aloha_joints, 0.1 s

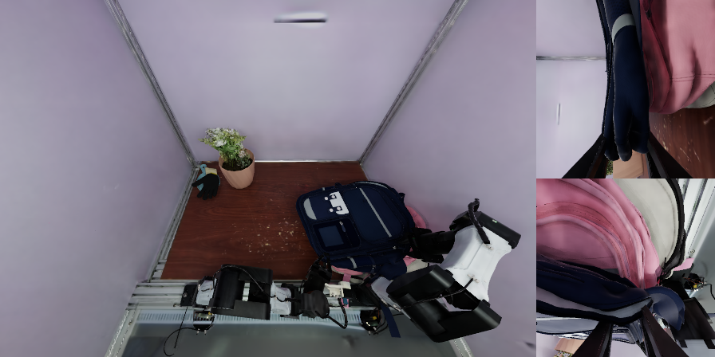R joints -55 70 68 -88 -11 38, 128 -430 180, 16 12 -98, -99 8 -15, 30. L joints -95 121 51 61 -63 84, 111 -150 122, 85 -52 -7, -6 4 -100, 36. Camera -51 61 790, 64 1 -77, 0 -100 -1
[-1.661, 2.103, 0.897, 1.067, -1.101, 1.459, 0.42, -0.965, 1.218, 1.184, -1.540, -0.196, 0.663, 0.35]

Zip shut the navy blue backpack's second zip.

[-1.655, 2.104, 0.908, 1.016, -1.103, 1.451, 0.00, -0.962, 1.206, 1.149, -1.479, -0.192, 0.660, 0.34]
